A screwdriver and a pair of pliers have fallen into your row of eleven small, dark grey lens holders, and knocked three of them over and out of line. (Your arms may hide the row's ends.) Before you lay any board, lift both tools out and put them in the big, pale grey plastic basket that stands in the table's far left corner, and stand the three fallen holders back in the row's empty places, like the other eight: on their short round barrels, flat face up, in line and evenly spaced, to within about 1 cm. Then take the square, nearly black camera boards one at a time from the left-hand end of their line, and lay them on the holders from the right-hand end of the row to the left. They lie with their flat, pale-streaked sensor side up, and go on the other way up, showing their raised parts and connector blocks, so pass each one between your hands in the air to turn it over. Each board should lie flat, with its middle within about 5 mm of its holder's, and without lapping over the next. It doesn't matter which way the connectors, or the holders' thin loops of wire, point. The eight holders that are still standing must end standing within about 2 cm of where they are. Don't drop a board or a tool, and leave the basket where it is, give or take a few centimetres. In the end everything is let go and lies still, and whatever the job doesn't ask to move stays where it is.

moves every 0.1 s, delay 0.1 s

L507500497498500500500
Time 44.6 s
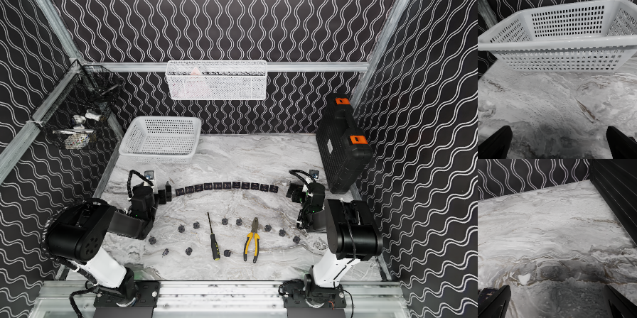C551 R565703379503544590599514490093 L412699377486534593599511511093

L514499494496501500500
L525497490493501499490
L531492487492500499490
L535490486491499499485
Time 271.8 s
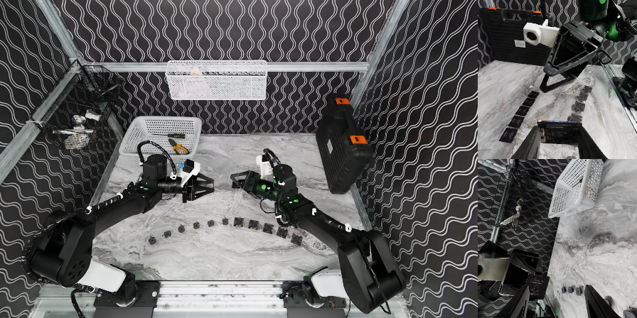C551 R496666361416527548543587525056 L476666352597522510512491401037

R505533518509495471500 L501522493495495521500
R505532517509493472500 L503521491495496522500
R505532516508492472500 L502520491496497522500
R505532515507490472500 L501520492497497522500
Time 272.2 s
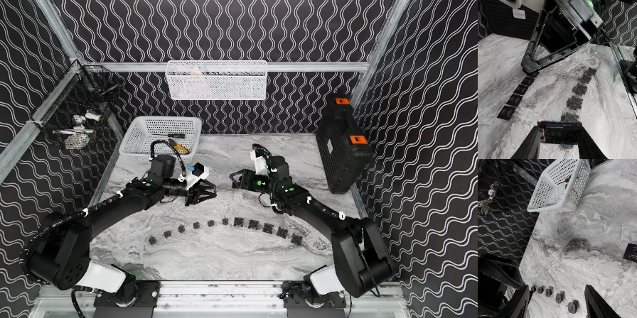C551 R496671367422542547561570537056 L478673350590542511517489402037

R505532515507489473500 L501521493497497523500
R505531514506488473500 L501523494496498523500
R506532513505487473500 L501524495496498524500
R505532512505485474500 L500526495496499524500
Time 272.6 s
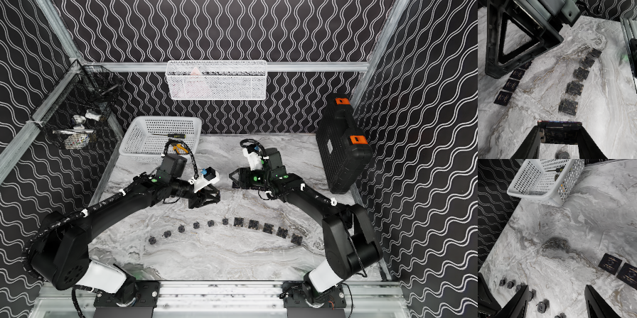C551 R496676373429556543570550551056 L481677348580560510519491402037

R506532511504484474500 L499526494496499524500
R506533509503483475500 L499525494496500524500
R506533509502483475500 L498524494497500524500
R507533508501482476500 L498523494497501524500
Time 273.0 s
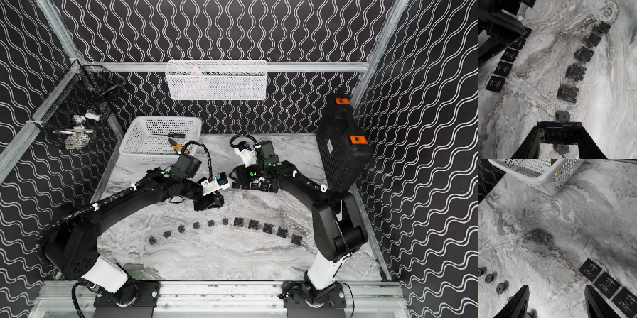C551 R495681379436568537570530566056 L483683346564576507519493402037

R507534507500481476500 L497523494497501524500
R507534505499480477500 L497522494497502524500
R507534504499479478500 L496522494498502524500
R507534503498478479500 L495522493498502524500
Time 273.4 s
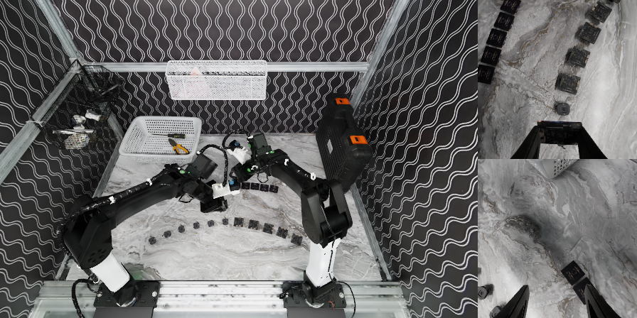C551 R495686384445578530560512579056 L485689345547588504517496402037

R507534502497477479500 L494522493498503524500
R507535501496476480500 L493522494498503524500
R508535498495476480500 L492521495498503524500
R509537495493476481500 L491521495498504524500
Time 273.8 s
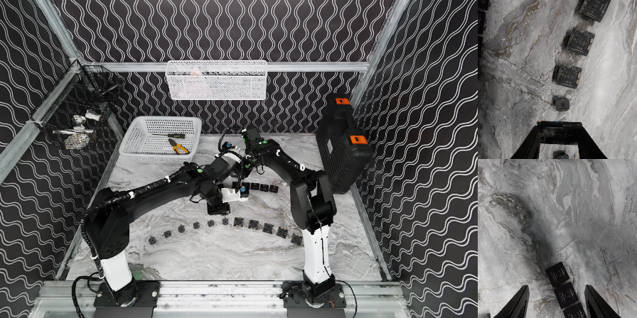C551 R494691390453585522542500591056 L486694344527596502513499401037

R509536492492476482500 L489520495498504524500
R509531489492482486500 L488515495498503519500
R509530485491483487500 L486513495498502517500
R509528483491485489500 L487511496498502515500
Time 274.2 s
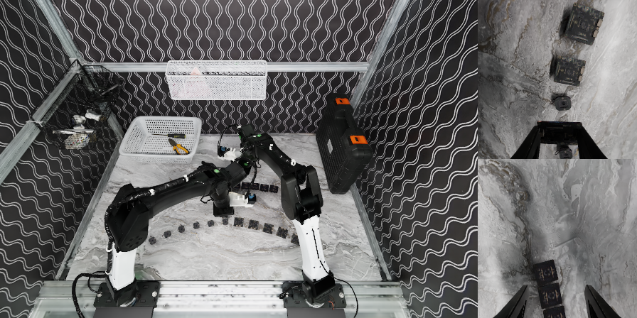C551 R495696391461591513523496597056 L486699343510599501508501400037

R507527486492485490500 L490510497498502514500
R507526486492488491500 L491510497498502512500
R507526486491490492500 L490510496498501511500
R505525486492492493500 L490510496498501510500
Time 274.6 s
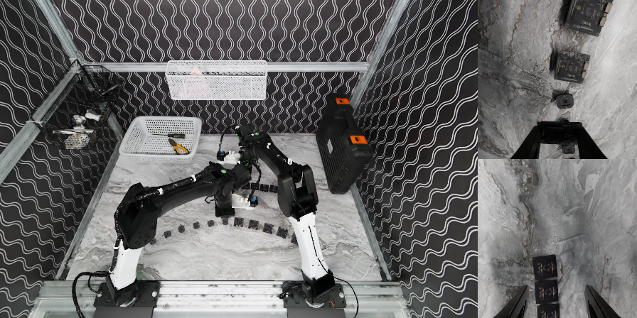C551 R495699392465593508511496599056 L486701343501600502506502400037

R505525486492492493500 L491510496498501509500
R504523486492494494500 L492509496498500507500
R503520487492496495500 L493507496498500506500
R503518487492498496500 L493505497498500505500
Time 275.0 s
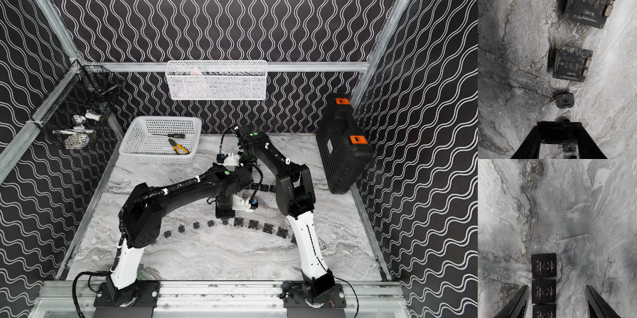C551 R496701392468594506505495600056 L485702343497600502505502400037

R502517487492499497500 L494504496497500504500
R502516487492499497500 L494504496497500504500
R502517487492499497500 L494504496497500504500
R502515489493499497500 L495504497498500503500
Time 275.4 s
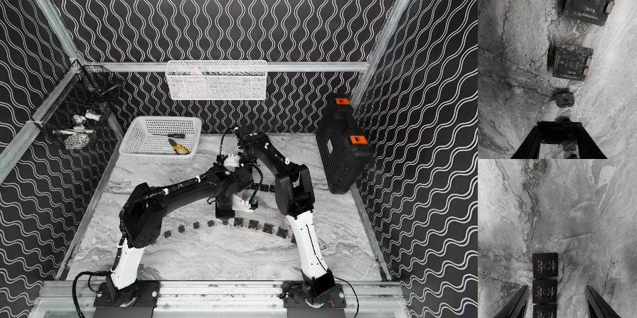C551 R496703391469595503504498600056 L484703343495600501505501400037

R501509491495500498500 L496502498
R500503495 L498500499
R500498499
R500498500
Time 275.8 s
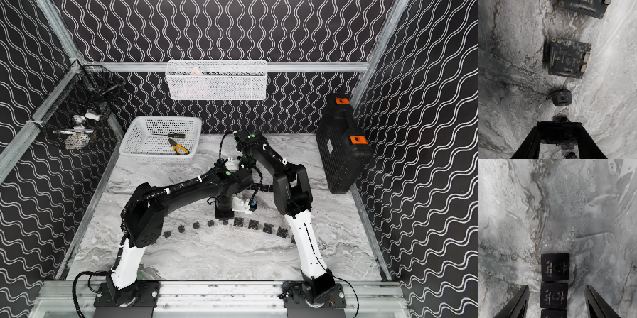C551 R496706388471596499503502600056 L483703342494600500505500400037

R500498501
R500498501
R500498501
R500498501
R500498501
R500498501
R500498501
R500498501
R500498501
hold
R500498501
hold
R500498501
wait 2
R504498500502503502500 L501500500501500501500
R509497500503506503500 L502499500501499503500
R514496498504510505500 L502499499501499504500
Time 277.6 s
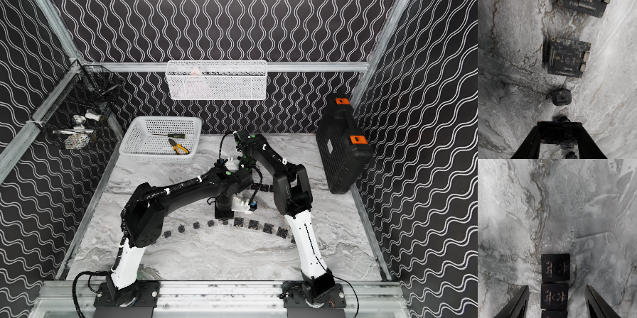C551 R497707387471596499505502600056 L484703343493600501504501400037

R515491501506512506500 L501500498501499505500
R514489504507512507500 L498501496500499506500
R508490506507509507500 L496501496500499506500
R505493505505507506500 L496501496500498505500
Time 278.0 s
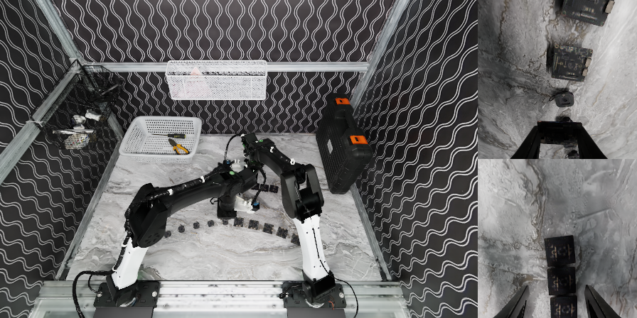C551 R503705386468594506516499599056 L486702343491600503503503400037

R504496504504507506500 L496501496500498505500
R506497502503507505500 L497501496500498504500
R507495501503507505500 L498501497500498504500
R506493501504506505500 L497501496500498504500
